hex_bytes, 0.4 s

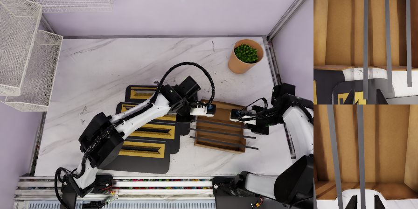R 362 768 194, -24 97 6, 17 -1 99, 22. L 153 770 226, 53 84 -9, -16 -1 -99, 21. Camera 863, 0 94 34, 100 0 0

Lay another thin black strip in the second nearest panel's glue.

7D37B18DF84580681AC3874282C8DF7E37C37EDC38
